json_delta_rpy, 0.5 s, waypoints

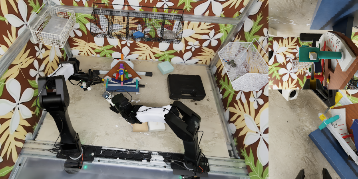R 304 139 106, 72 50 -47, 69 -56 46, 26. L 396 227 144, 18 -88 -44, 98 20 1, 11. Camera -158 2 876, 57 2 -82, 8 -100 3

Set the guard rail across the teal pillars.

{"right": {"position": {"x": -0.2, "y": -0.4, "z": -0.7}, "rotation": {"roll": -0.2, "pitch": 0.1, "yaw": 0.0}}, "left": {"position": {"x": 0.2, "y": -2.8, "z": -2.2}, "grip": 0.00}}
